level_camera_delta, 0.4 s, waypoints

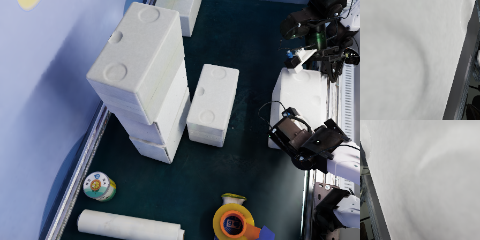R 368 762 497, 18 66 -73, -42 72 55, 97. L 327 763 298, 53 65 54, 65 -72 24, 96. Camera 896, -9 90 43, 100 10 0

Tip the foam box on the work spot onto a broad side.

R457439483482504515499 L467440532521494504499
